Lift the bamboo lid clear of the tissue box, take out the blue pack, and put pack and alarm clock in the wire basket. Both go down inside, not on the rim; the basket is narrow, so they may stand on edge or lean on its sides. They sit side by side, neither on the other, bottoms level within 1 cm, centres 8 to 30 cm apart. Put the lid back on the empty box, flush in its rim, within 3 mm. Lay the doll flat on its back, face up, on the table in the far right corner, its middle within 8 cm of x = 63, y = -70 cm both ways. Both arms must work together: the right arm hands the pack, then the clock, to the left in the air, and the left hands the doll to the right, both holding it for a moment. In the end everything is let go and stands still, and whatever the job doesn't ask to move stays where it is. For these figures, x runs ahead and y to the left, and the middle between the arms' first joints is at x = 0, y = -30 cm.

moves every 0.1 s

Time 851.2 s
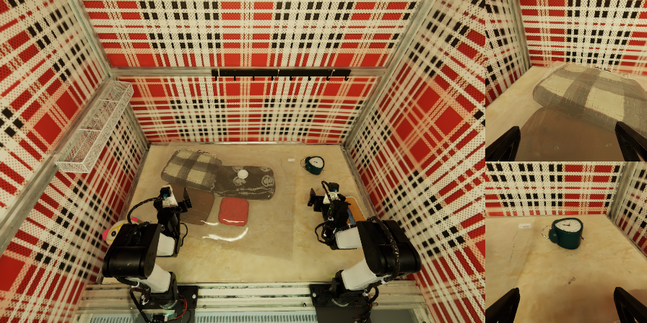C551 R592701377509524597600499491093 L429696371483510598598492518092

R504497495496499500492
R508495490491498500492
R514490483485496500484
R516490480480494500484
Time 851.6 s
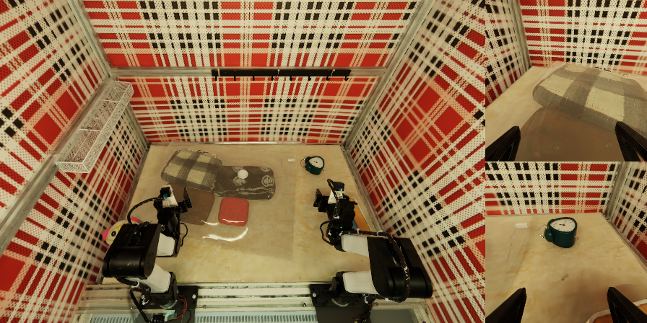C551 R596697374510528595600499490076 L429696371483510598598492518092

R516496476473492500484
R513503472468490500484
R511510467465489501484
R510513463464488502484
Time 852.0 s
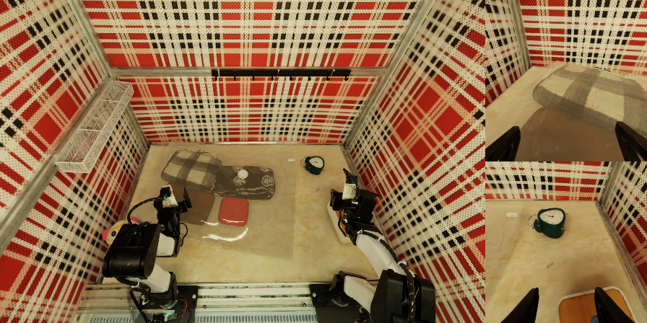C551 R605691369507548587600496494052 L429696371483510598598492518092

R509513461464488502484
R508510460466488502484
R507509461467488503484
R508510460467488504484
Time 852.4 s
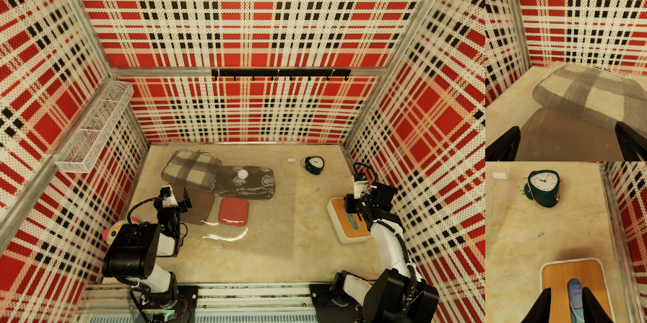C551 R612691360503572570600495501027 L429696371483510598598492518092

R507510461469488504484
R505508464473489504485
R499507471479490504488
R498509476483492503491
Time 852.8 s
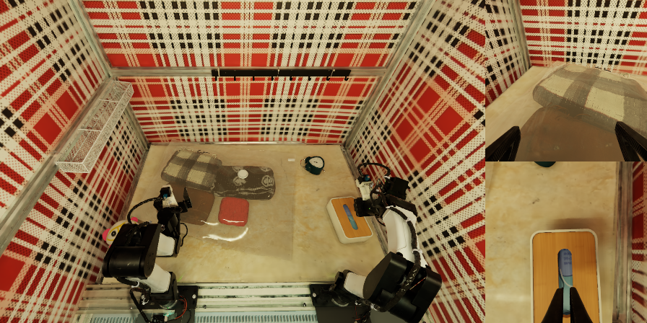C551 R616694352497586550600498509003 L429696371483510598598492518092

R498509481487493503494
R501508485489495502500
R502505489492496501500
R501504494495497501500
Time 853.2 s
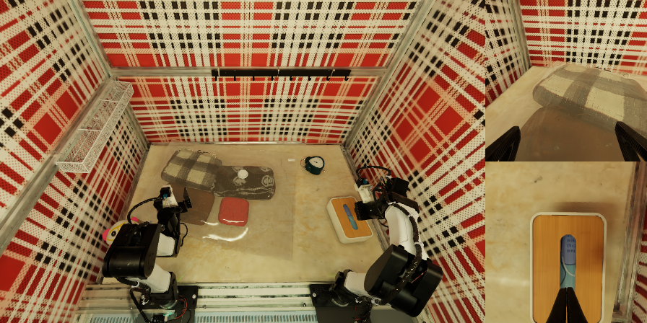C551 R616697348494591542599501513000 L429696371483510598598492518092

R501504496497498500500
R501505498
R501507498
R501507498
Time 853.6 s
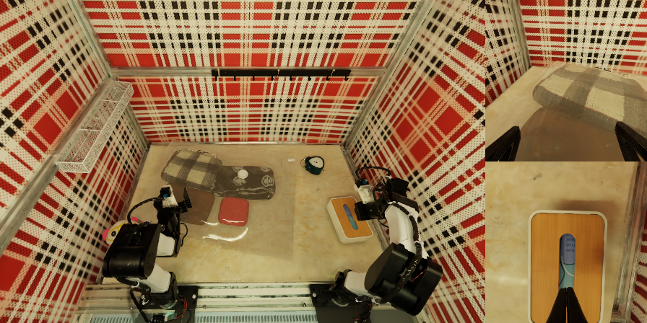C551 R617698348494591541599500514000 L429696371483510598598492518092

R500507498
R500505498
R500504498
R499503497
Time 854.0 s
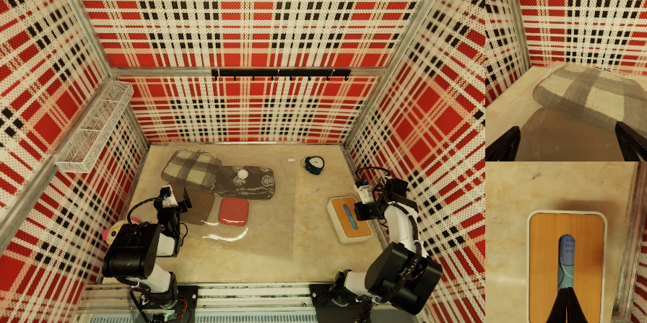C551 R617699349494591541599500514000 L429696371483510598598492518092

R499504497
R499503497
R499503497
R499501497
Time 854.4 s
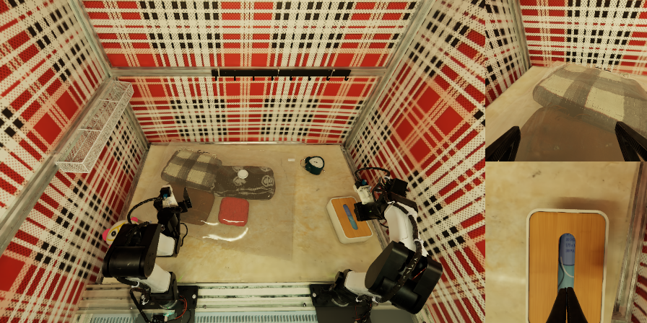C551 R617700348494591540599500514000 L429696371483510598598492518092

R499501497
R499500498
hold
hold
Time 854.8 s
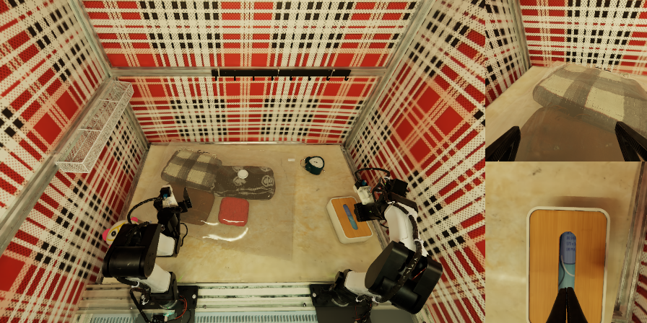C551 R617700348493592540599501514000 L429696371483510598598492518092

hold
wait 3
R500505501500501500500
R501511502500502500500
R501519503500503500500
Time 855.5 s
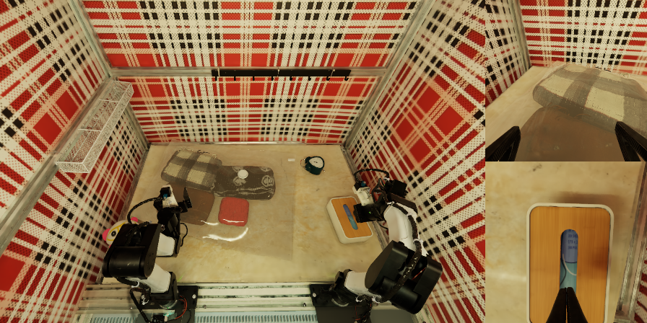C551 R616702347493592538599502514000 L429696371483510598598492518092

R502523505501504500500
R504522507502504499500
R505519509503503499500
R505515510503502498500
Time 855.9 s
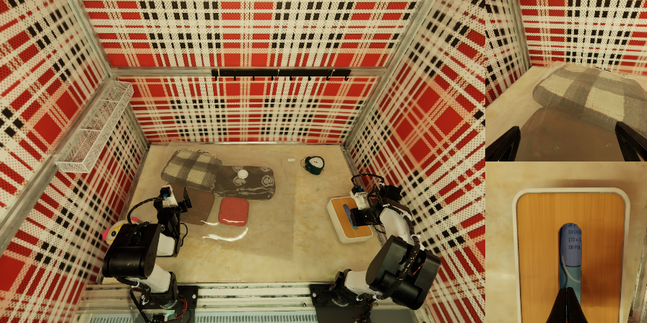C551 R616710346493593537599503511000 L429696371483510598598492518092

R504512509503502498500
R503510508503502498500
R502508507503501499500
R502506507503501499500
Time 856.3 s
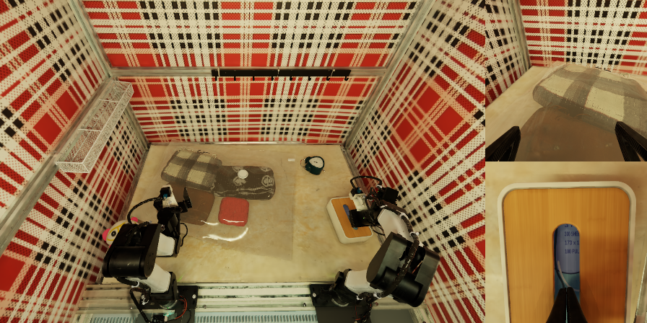C551 R617713347494593537599503510000 L429696371483510598598492518092

R501505507
R501503506
R501501506
R500500505502500499514
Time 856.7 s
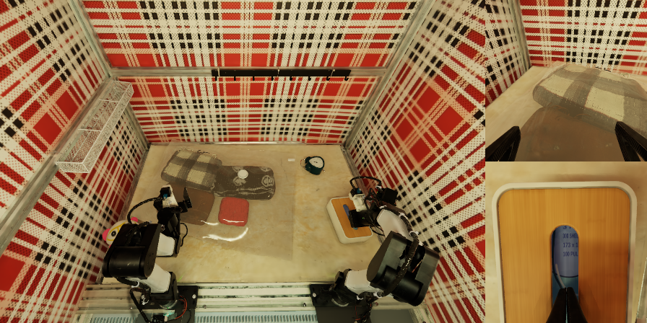C551 R617714347494592538599502510001 L429696371483510598598492518092

R500500505502500500509
R500500505501500500506
R499500504
R499500503
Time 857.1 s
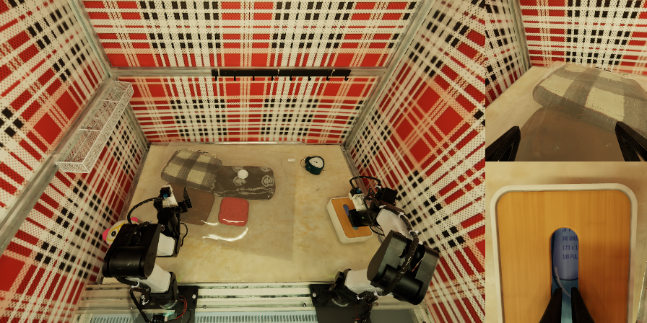C551 R617715348494592539599502510009 L429696371483510598598492518092

R500499502
hold
R500499501501500500515
R500499501500500500515
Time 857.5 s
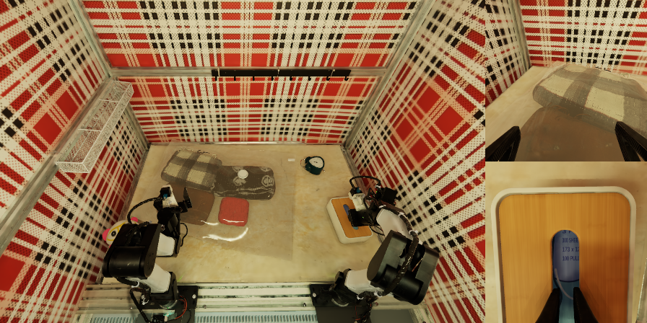C551 R617714348495592539599502510013 L429696371483510598598492518092

R500499501500500500511
R500499500500500500510
R500499500500500500510
R500499500500500500510
R500499500500500500510
R500491502500500500510
R501484503500500500510
R500469502501500500510
R500457501501500499510
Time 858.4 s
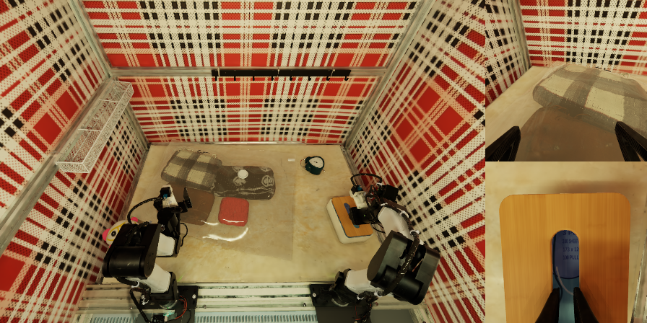C551 R618710349494592539599502510013 L429696371483510598598492518092

R491453496501500499510
R481452489501500500510
R468467482499500501510
R461481477498501501510
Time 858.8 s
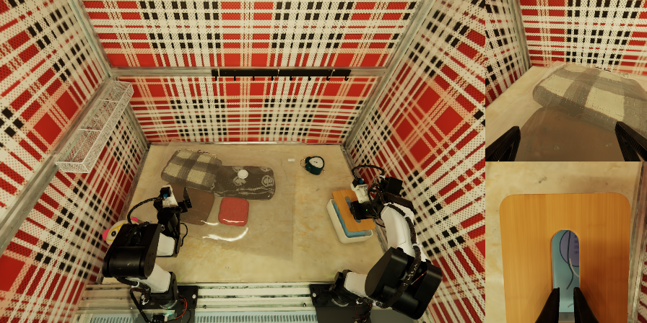C551 R611697348494591542599501512013 L429696371483510598598492518092

R463491479497502501510
R463499478497503501510
R464504478497504501510
R462505478498504500510
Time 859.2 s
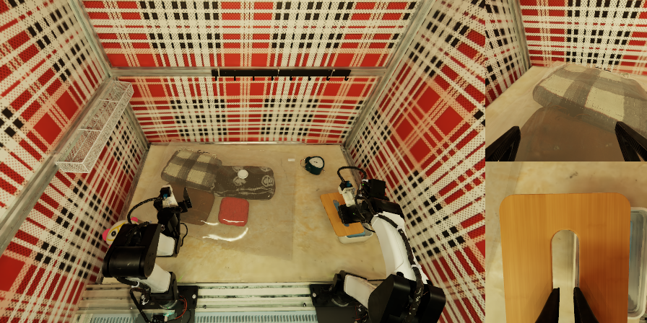C551 R597696343492591540599503515013 L429696371483510598598492518092

R474503483499505499510
R477505485499506499510
R476509485499507499510
R473511485500506499510
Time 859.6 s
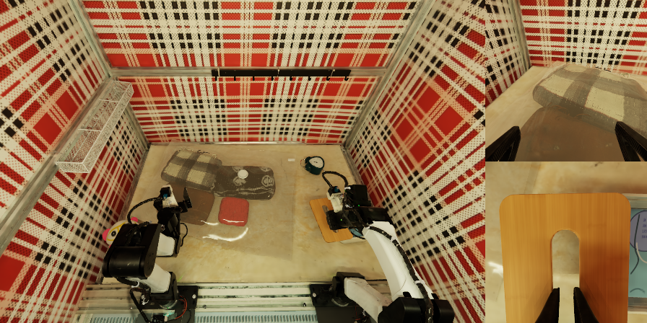C551 R585699338491592538599503515013 L429696371483510598598492518092

R477519487501506499510
R485526491502507499510
R492524496503507499510
R498527502505506499510
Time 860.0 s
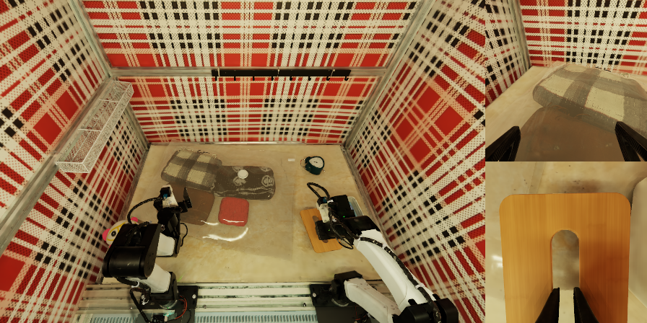C551 R578708332491594534599504514013 L429696371483510598598492518092

R502526508507505499510
R503527508507504499510
R502516509507503499510
R502512512507502499510
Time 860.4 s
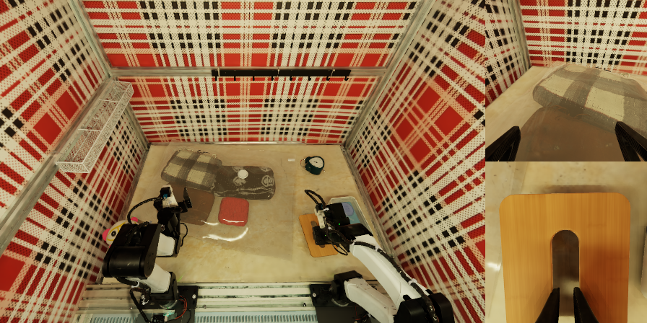C551 R578717331492593535599504511013 L429696371483510598598492518092

R502511512507501499510
R503514509505501498510
R503513507504501498510
R503507508504501498510
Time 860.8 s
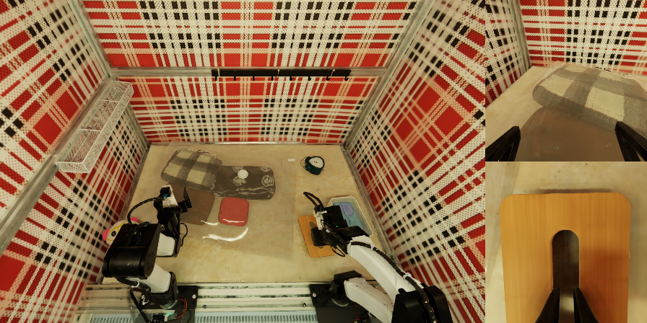C551 R578722331493593536599504511013 L429696371483510598598492518092

R502505508505501499510
R502506507505501499510
R503508506504501499510
R503507505503501498510
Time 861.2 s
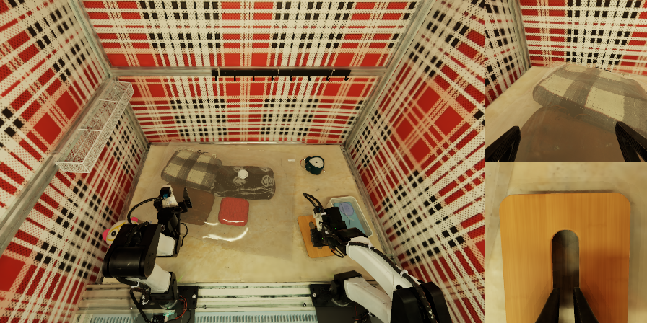C551 R578724332492593537599504510013 L429696371483510598598492518092

R502505506503501498510
R502504506504501499510
R503503505503501499510
R503501504503501499510
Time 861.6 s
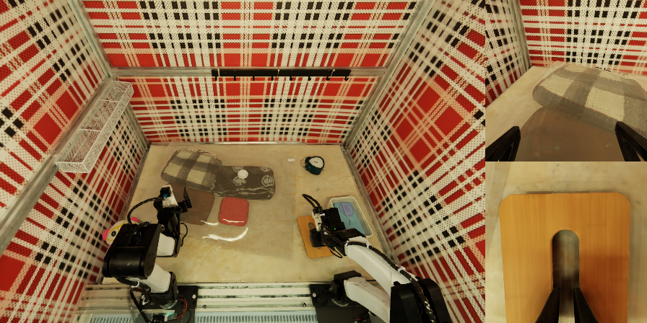C551 R578726332492593537599504510013 L429696371483510598598492518092

R503500505503501499494
R503499505503500499494
R503500504503501498500
R503501501
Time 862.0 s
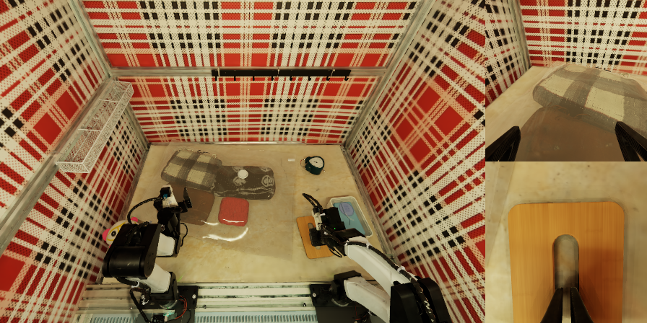C551 R578725334493592539599504510007 L429696371483510598598492518092

R503501500
R500500500500500500500
R500500500
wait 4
R499490499
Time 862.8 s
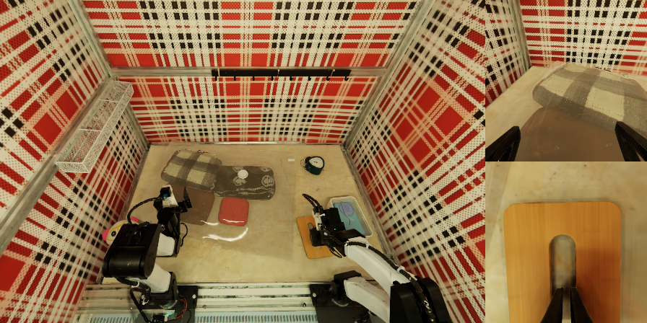C551 R579726334494592540599503510007 L429696371483510598598492518092

R500479500
R500461502500500500508
R500448504500500500508
R504443504498500499517
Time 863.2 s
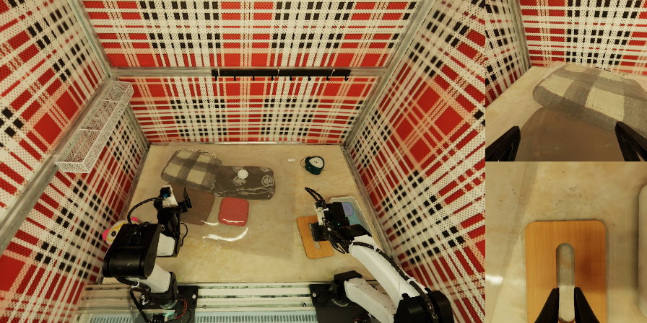C551 R578713337493590544599503510017 L429696371483510598598492518092

R509446500496500499513
R521457500494500498534
R529467501493498498528
R536481502492497499540
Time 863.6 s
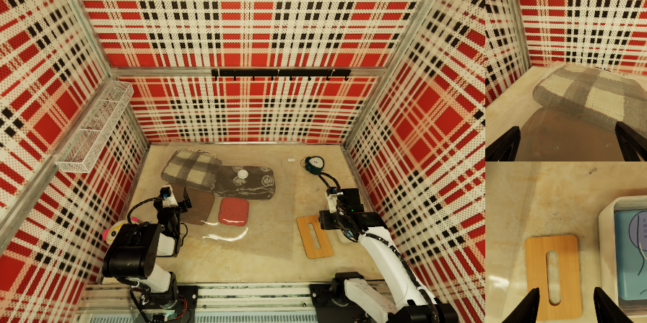C551 R587698341497590544600501505059 L429696371483510598598492518092

R536489503493495500528
R532493504495493500515
R530495508497492501510
R531496512499492501509
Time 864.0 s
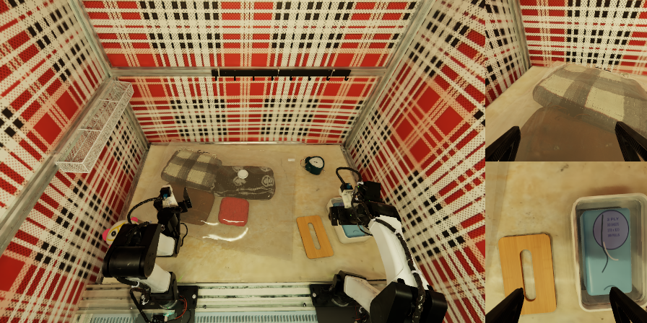C551 R600697342498592539600501504086 L429696371483510598598492518092

R531497513500492501505
R529502515501493501500
R526505517502493501500
R523506518503494501500
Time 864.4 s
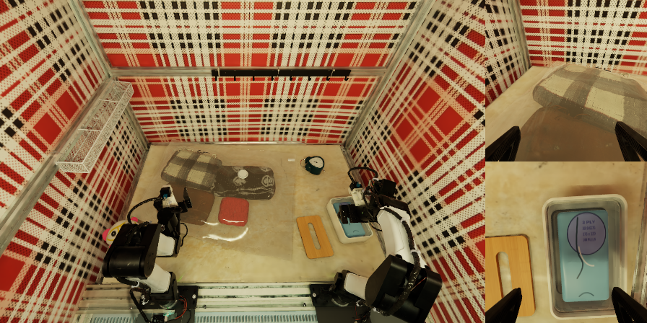C551 R611700345496593536600502506089 L429696371483510598598492518092

R517507517503494500500
R512506516504495500500
R508506514504496500500
R507506512503497501500
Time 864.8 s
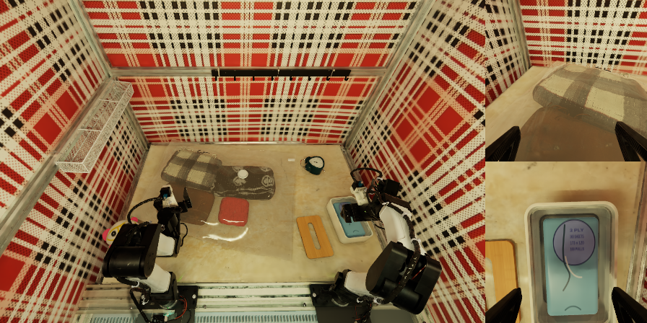C551 R615703348497593537600500509089 L429696371483510598598492518092

R505507509502498502500
R502509506501498502500
R500509505
R499511503
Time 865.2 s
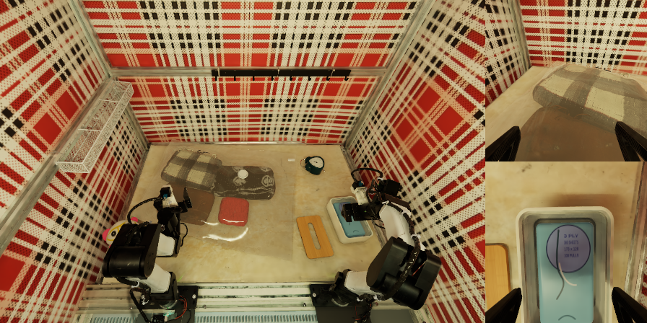C551 R617705350497592539600499509089 L429696371483510598598492518092

R498512503500499503500
R498509502500499503500
R498506502
R498503502
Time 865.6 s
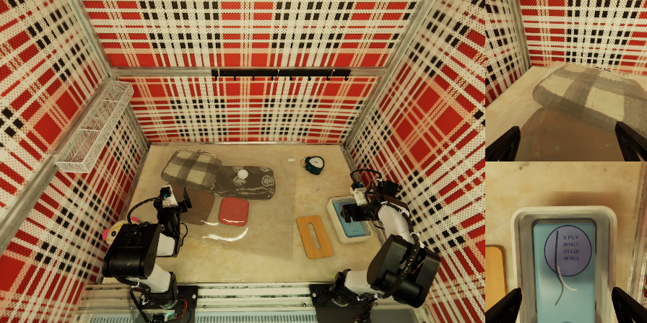C551 R617707350497592539600499509089 L429696371483510598598492518092

R497503501
R497504500
R497504500500499503500
R497503500
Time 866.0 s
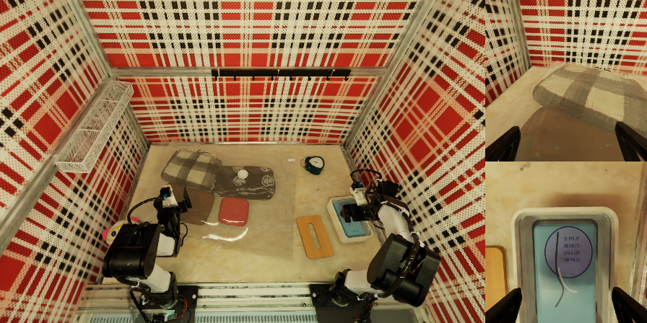C551 R617708350496592539600501510089 L429696371483510598598492518092

R498502500
hold
hold
hold
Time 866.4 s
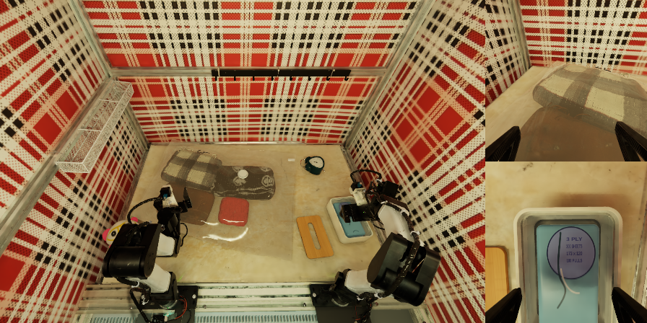C551 R616708350494592539599502510089 L429696371483510598598492518092

hold
R500503500
R500506500
R501510500
R501512501
R501513502
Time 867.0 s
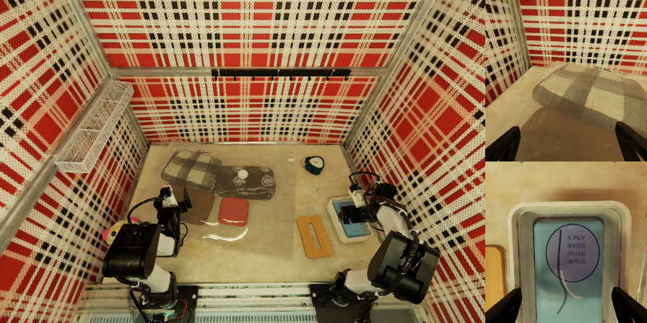C551 R616712350494592538599503510089 L429696371483510598598492518092

R501512502
R501512503
R502512503
R502510504
